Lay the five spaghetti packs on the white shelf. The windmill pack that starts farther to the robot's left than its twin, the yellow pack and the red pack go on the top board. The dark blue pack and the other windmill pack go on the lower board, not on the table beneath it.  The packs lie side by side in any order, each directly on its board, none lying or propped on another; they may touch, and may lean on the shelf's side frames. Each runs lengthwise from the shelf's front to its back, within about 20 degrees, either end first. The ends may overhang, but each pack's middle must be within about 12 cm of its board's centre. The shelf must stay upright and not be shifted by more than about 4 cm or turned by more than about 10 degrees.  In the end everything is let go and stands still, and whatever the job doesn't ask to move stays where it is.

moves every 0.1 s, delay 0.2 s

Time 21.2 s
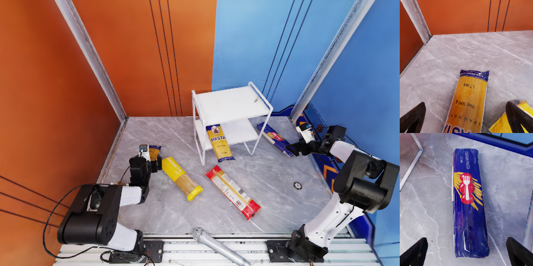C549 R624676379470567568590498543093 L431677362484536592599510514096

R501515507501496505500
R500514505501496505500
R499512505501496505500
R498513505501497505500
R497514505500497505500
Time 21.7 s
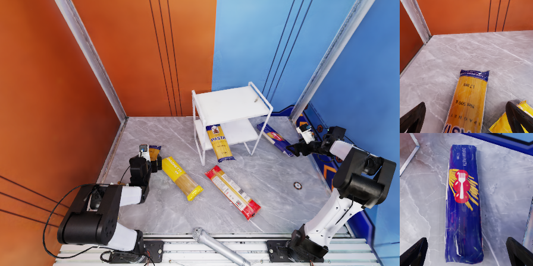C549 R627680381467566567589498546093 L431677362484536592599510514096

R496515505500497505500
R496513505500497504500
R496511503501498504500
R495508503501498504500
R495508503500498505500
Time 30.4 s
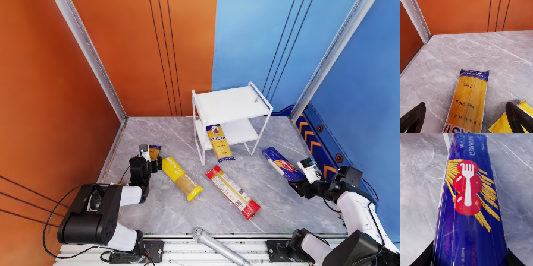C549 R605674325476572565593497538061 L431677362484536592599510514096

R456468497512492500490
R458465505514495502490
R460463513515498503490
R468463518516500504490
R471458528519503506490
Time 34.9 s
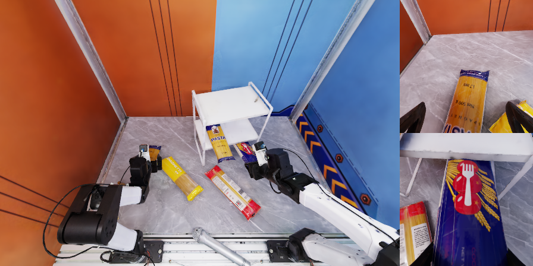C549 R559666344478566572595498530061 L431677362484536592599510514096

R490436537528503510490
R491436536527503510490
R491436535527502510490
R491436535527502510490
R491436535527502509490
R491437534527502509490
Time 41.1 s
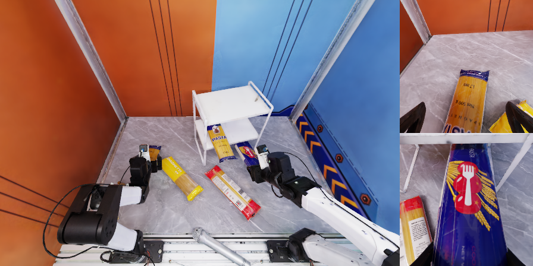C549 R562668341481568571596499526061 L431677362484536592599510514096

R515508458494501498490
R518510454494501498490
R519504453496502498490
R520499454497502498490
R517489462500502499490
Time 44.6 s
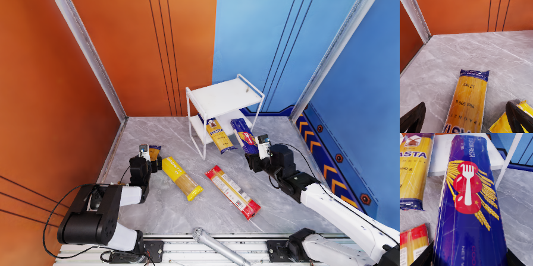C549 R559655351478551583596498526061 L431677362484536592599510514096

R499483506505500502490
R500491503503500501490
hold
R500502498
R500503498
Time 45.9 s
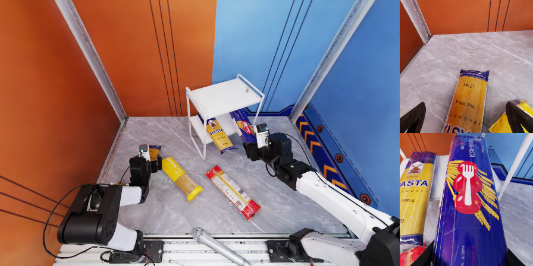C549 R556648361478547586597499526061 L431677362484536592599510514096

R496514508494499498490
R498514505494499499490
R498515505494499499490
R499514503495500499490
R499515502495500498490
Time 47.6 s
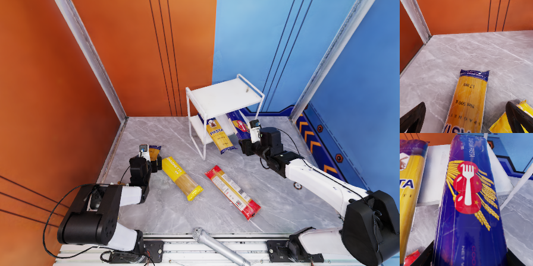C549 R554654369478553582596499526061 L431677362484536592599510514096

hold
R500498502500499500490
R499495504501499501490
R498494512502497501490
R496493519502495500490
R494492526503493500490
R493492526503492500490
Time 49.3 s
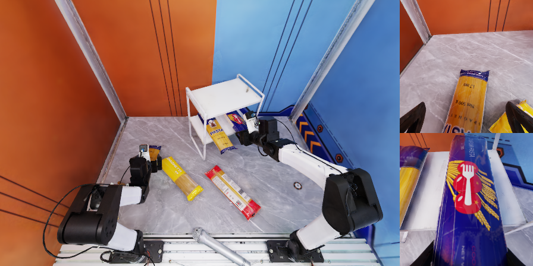C549 R552655382470554579593499537061 L431677362484536592599510514096

R496498503500497501490
R497498500500497501490
R498497499
R497498499
R497498499
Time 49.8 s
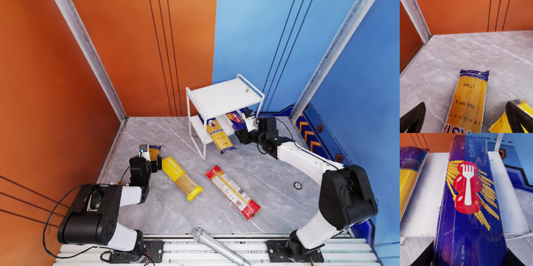C549 R552655385469554578592498538061 L431677362484536592599510514096

R497498499
R498498500
R499498500
R500498500
hold
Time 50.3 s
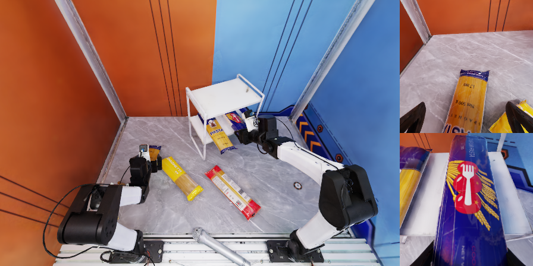C549 R551655384467554578592499540061 L431677362484536592599510514096

hold
hold
R500500500500500500522
R500500500500500500522
R500500500500500500519
R503517492493501498500
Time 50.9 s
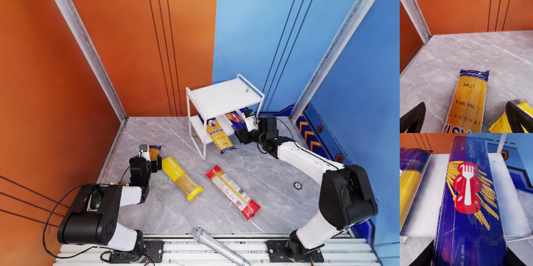C549 R551653386466551579592499540072 L431677362484536592599510514096

R504529488489501497500
R504529488489501497500
R504528488490501497500
R504527488490501497500
R508518481491501497500
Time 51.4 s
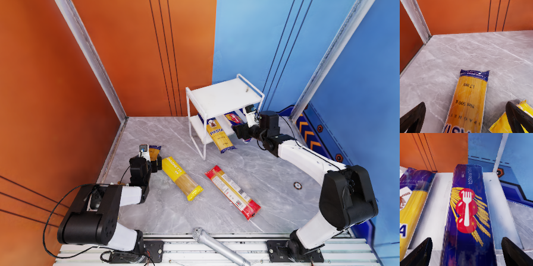C549 R550648388465546582591498541082 L431677362484536592599510514096

R511503475494501498500
R514489468
R517479466
R515484473
R515490471
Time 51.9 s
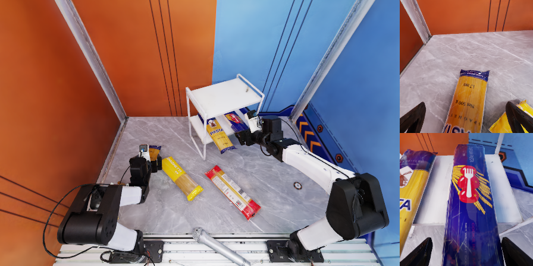C549 R553650379466552578592499540082 L431677362484536592599510514096

R515497468497499499500
R512501471497498499500
R513506472500497501500
R513513474502496502500
R517527476504496502500
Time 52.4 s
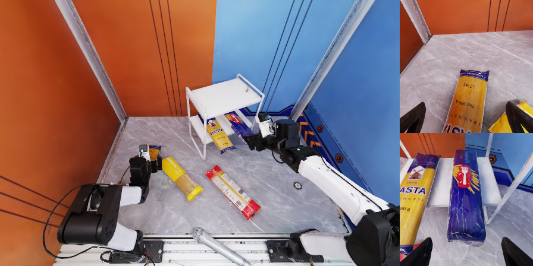C549 R559643368468551580592498538082 L431677362484536592599510514096

R517527482508495503500
R511518491509495504500
R509516502512495504500
R507515511514495505500
R505511512513495504500
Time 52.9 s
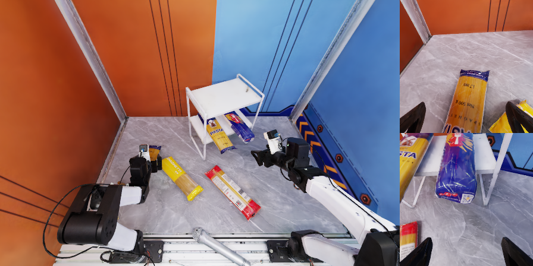C549 R569657356466550580592501539082 L431677362484536592599510514096

R505516518511496504500
R504515523513496504500
R506521529514498504500
R507524531514499504500
R503508525513498503500
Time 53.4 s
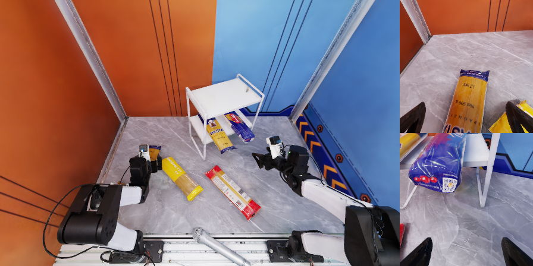C549 R573667361462541583591502540082 L431677362484536592599510514096

R503502527515499504500
R503504530516499504500
R503509527512499504500
R502510531512500504500
R501502537515500505500
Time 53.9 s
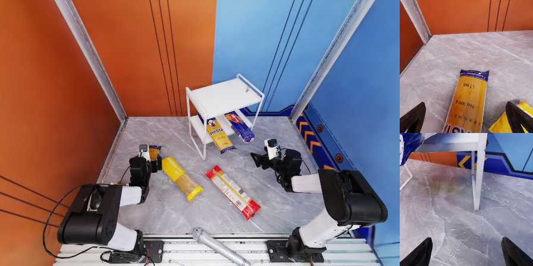C549 R575677368462533586591501540082 L431677362484536592599510514096

R500499534514500504500
R495500534511500504500
R490495535509500503500
R491494531508500502500
R489499527504500502500
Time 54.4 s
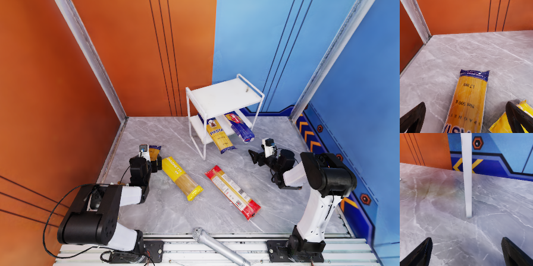C549 R576685380462524589592501539082 L431677362484536592599510514096

R489503522
R489505523
R490508520
R493513512497501501500
R494515510496501501500
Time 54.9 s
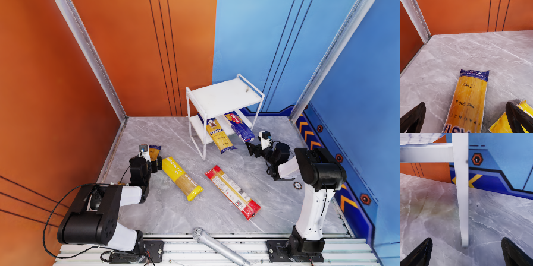C549 R573680391461516591592498540082 L431677362484536592599510514096

R495516509496501501500
R494514512496501501500
R494513512496500501500
R493513511496500501500
R493514510497500501500
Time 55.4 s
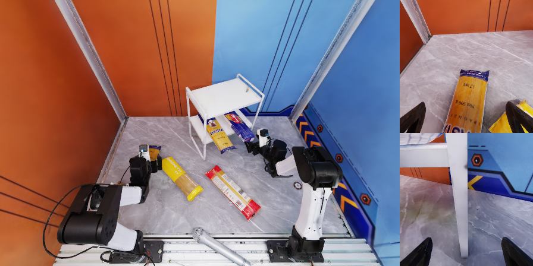C549 R571681394461516591592498540082 L431677362484536592599510514096

R494516507496501501500
R495516505496501501500
R497514504497501501500
R497512504
R497512504
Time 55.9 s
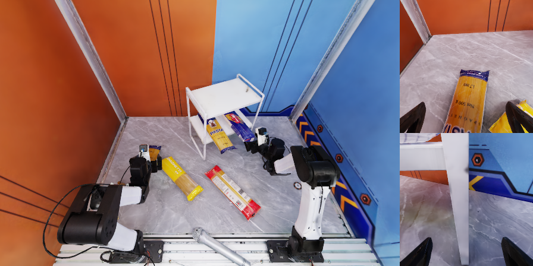C549 R570681396461517591592498540082 L431677362484536592599510514096

R497511503
R497510502
R498505501
hold
R500498501
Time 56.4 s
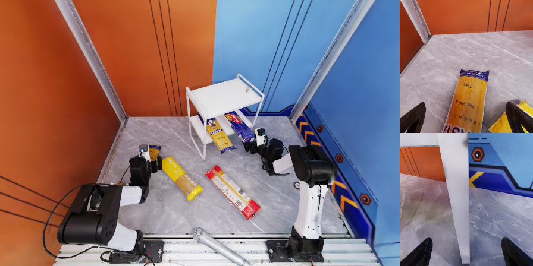C549 R570684397462519590592500539082 L431677362484536592599510514096

hold
hold
hold
R499500500500499500460
R498500499500499500460
R498500499500499500460
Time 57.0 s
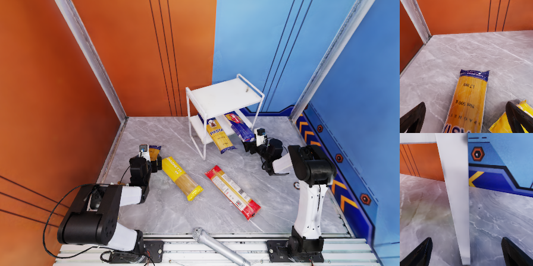C549 R570684397462519590592500539072 L431677362484536592599510514096

R497500499500500500460
R497500499500500500467
R500500499500501500489
R500500499499501501489
R500500499499501501489
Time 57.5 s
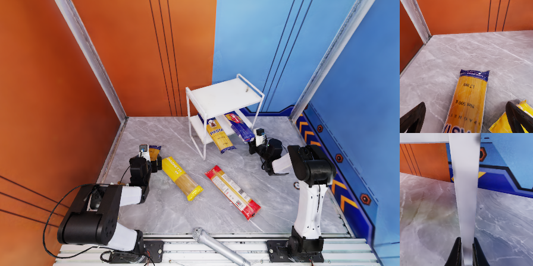C549 R569684397461519590592499540012 L431677362484536592599510514096

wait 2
R501500498
R501500497
R501500494499502501490
R502500490499503501490
R503500486499503502490
R504500483499504502490
R504500480499504501490
R505500478498504501490
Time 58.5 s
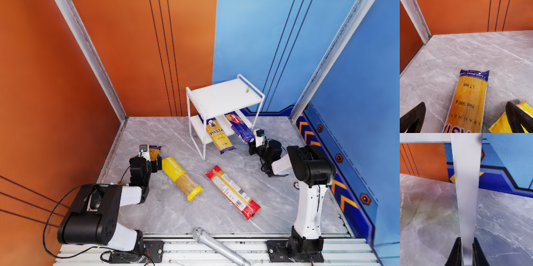C549 R569684395464518592593498537012 L431677362484536592599510514096

R505500477498504501490
R505500476498504501490
R505500476498504501490
R505499476499504501490
R505499477499503501490
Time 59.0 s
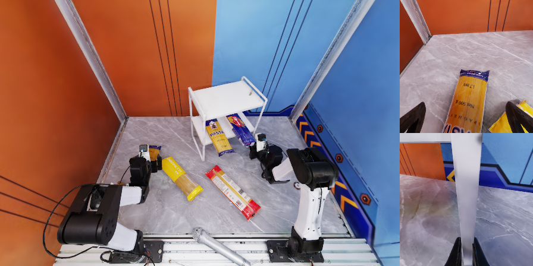C549 R570684389471518594595498530012 L431677362484536592599510514096

R504499478499503501490
R503499483
R502499485499501501490
R502499486
R502499485499501501490
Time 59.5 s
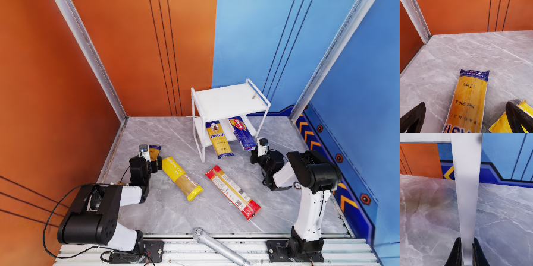C549 R572684382476518595597498525012 L431677362484536592599510514096

R502499484
R502499485499501501490
R501499487
R501498489
R500498490
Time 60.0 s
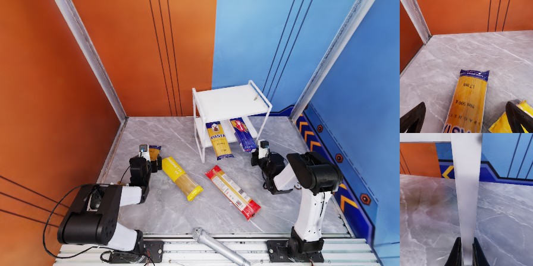C549 R572684379479518596598498522012 L431677362484536592599510514096

R500498491
R500498493
R500498493
R500498494
R499498495
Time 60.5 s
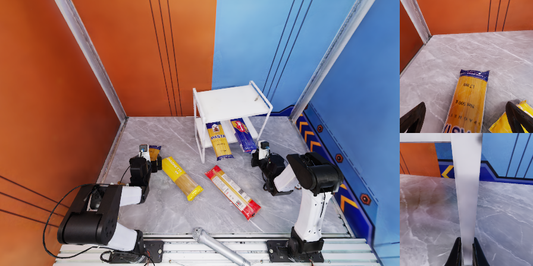C549 R572684378480518596598498521012 L431677362484536592599510514096

R499498496
R498498496
R497498497
R497498497
R497498497500498501540 L498503491497502499500
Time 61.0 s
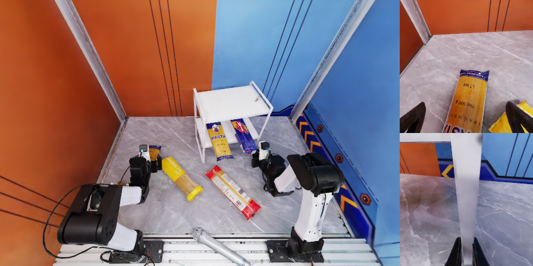C549 R573684377480519596598498521012 L431677362484536592599510514096

R497498497500498501540 L497505481494504497500
R497498499500498500540 L496509468491507496500
R500497503501500499540 L493512459488509495500
R504497492500501498540 L495518455484512495500
R507497480499501498522 L498523452482514495500
R509497466498501497505 L503526455481514495500
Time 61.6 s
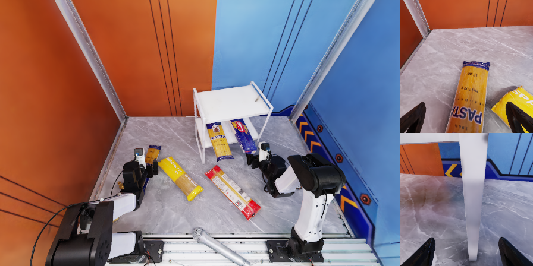C549 R571684375477520595597501523083 L428677354489541590599506510096

R510497461497500497500 L506528457481514495500
R508497474 L510525469485511496500
R501495475500499497500 L509522474488510497500
R493497471499497497500 L508518477490508497500
R490499467498497497500 L504514479492506497500
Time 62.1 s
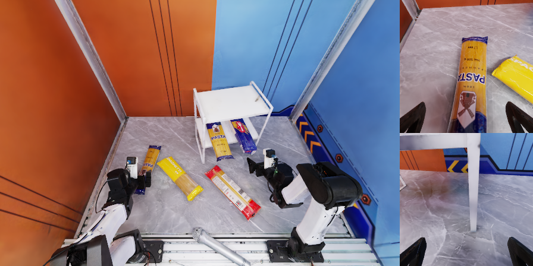C549 R573682362477523595597502523096 L426680341499555584600503499096

R482496469499495497500 L505509485494505498500
R475497472498495497500 L506508489496504498500
R473500472497495497500 L505507492497504499500
R472502475496496497500 L504504494498503499500
R472506478494497496500 L503503495
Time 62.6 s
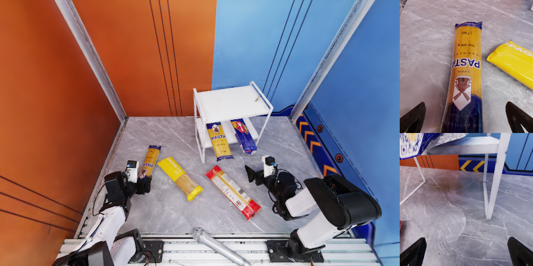C549 R566679350469523592595502532096 L426684337504560580600501494096

R472509480493498496500 L502503496
R471511482492498495500 L502502497
R471514484492498494500 L501502498
R471513487492499494500 L501502498
R469508490494499494500
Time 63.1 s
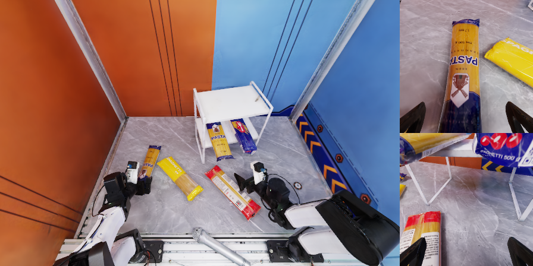C549 R550677340457526587590501544096 L427684336506561579600500492096

R467503492495499495500
R468502493496499495500
R467503493495500495500
R466504493495499494500
R466505493495499494500
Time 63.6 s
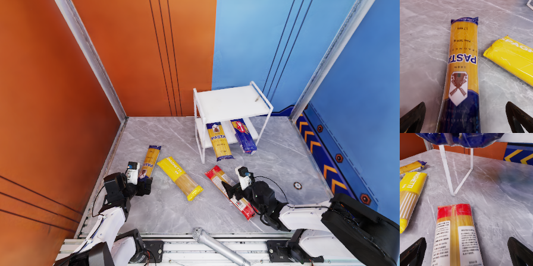C549 R535679333451534580585501552096 L427685335507562579600500491096

R466508493494499492500
R466510492494499492500
R466510492495499492500
R465511492495499491500
R464512492495499491500
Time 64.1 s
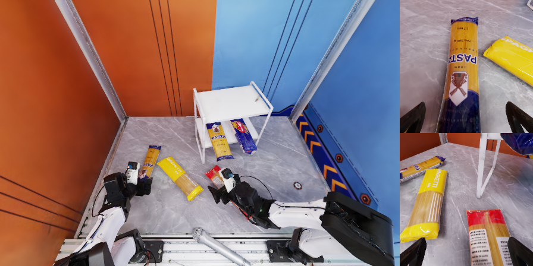C549 R518677328445540573581502559096 L427685335507562579600500491096

R464510492495499491500
R467511493496499492500
R472512495496499492500
R477513496497500492500
R481512497497500492500
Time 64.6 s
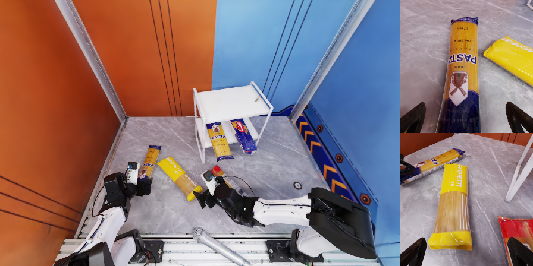C549 R502678323442547566576502565096 L427685335507562579600500491096

R487510498499501494500
R490511501499501494500
R492513502500502495500
R491512503500502495500
R490511502501501496500
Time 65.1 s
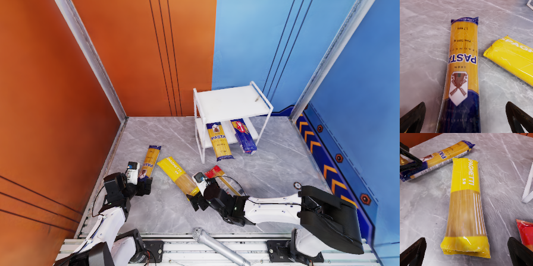C549 R494680321442553562574501567096 L427685335507562579600500491096

R492508502501501496500
R493509504502501497500
R494510504502502497500
R494511504502502497500
R494506505502502498500
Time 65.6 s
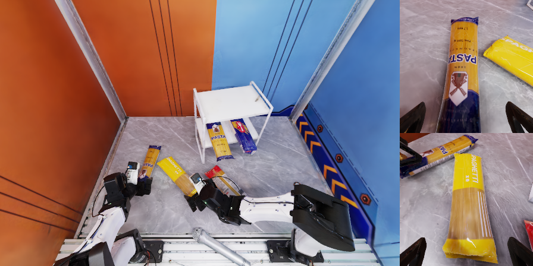C549 R492683320443555561573501568096 L427685335507562579600500491096

R494502505503502499500
R494500505503502500500
R495501505503502499500
R495501505503502499500
R495501505503502499500
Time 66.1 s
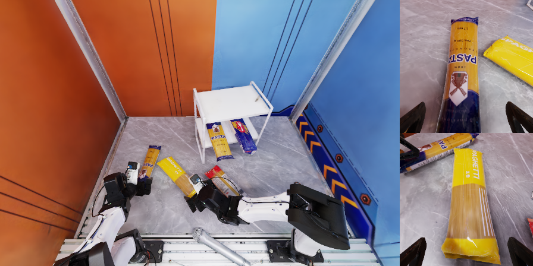C549 R491685320444557560573500568096 L427685335507562579600500491096

R496501504
R498499503
R499498502
R499498502
hold
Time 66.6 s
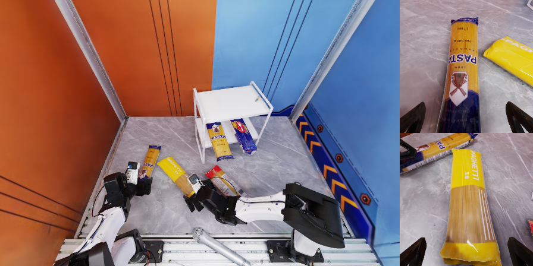C549 R490685321446556562575498567096 L427685335507561579600500491096

hold
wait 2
R494506508500499501500
R487510516501498502500
R484516521501498502500
R485515520501498503500
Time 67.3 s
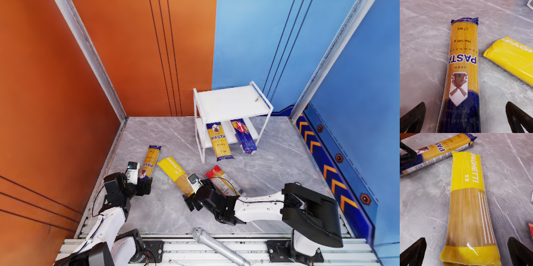C549 R490685322445555563575498567096 L427685336507561579600500491096

R488510516501498503500
R489507511501497504500
R491506509500498503500
R493507508500498503500
R495507507
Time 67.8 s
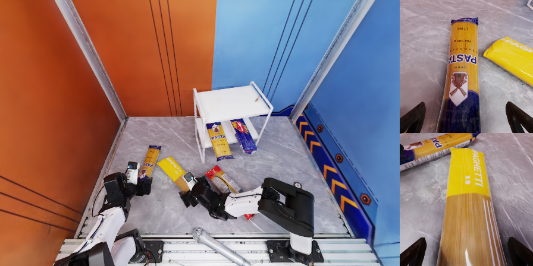C549 R484693328444554563574497568096 L427685336507561579600500491096

R497507505
R497507504
R497507504
R498507504
R499505503
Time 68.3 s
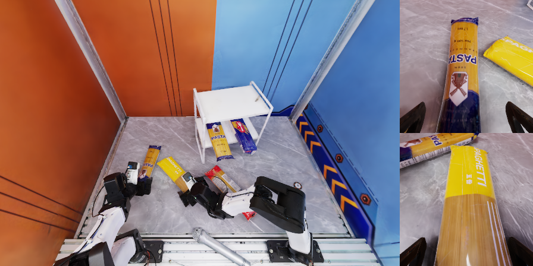C549 R482696330443553563573498568096 L427685336507561579600500491096

R500502503
R500500503
R501500503
R501501503
R501501502
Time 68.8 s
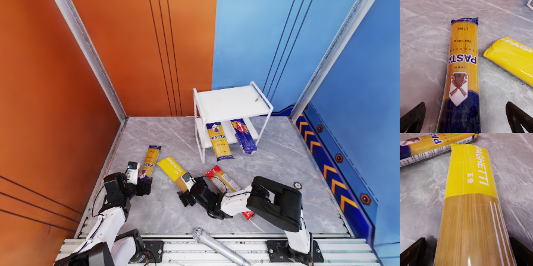C549 R481697330443552563573498568096 L427685336507561579600500491096

R501502501
hold
hold
hold
hold
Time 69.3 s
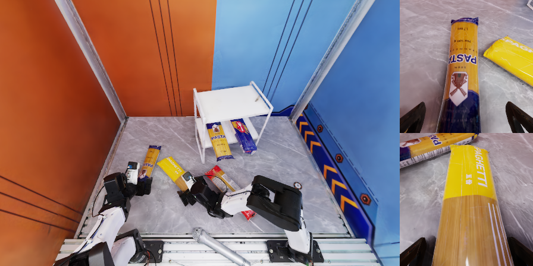C549 R482697331442552562573499569096 L427685336507561579600500491096

hold
R502501500500500500460
R501501500500500500460
R501501499500500500460
R501501499500500500460
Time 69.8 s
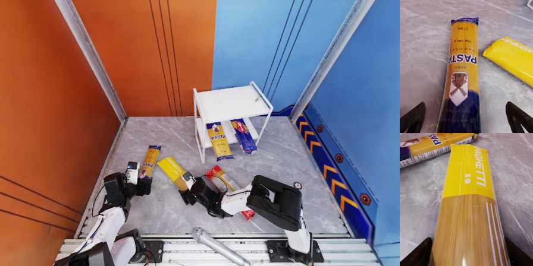C549 R482697331442552562572499569082 L427685336507561579600500491096

R501501499500500500460
R501501499500501500460
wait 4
R498490503502501503490
R494478506504502507490
R488462510507502512490
R483446513510502518490
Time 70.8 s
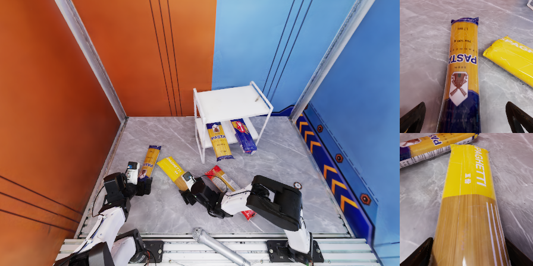C549 R481697331441552562572499569078 L427685336507561579600500491096

R483432513511503520490
R483418511513503523490
R483419511513503522490
R483420513513503522490
R482422514512503522490
R482425514512503522490
R482426513512502521490
R482426513512502521490
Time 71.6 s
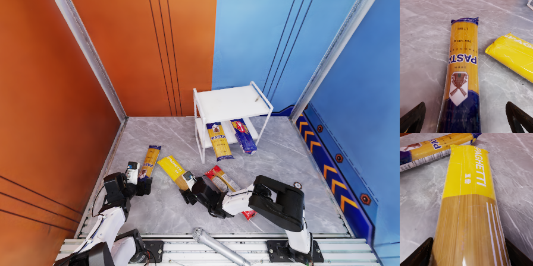C549 R482695331441551563573499568078 L427685336507561579600500491096

R482429512511502521490
R490418505512503521490
R500413496511503519490
R511414487510503516490
R520424478508503512490
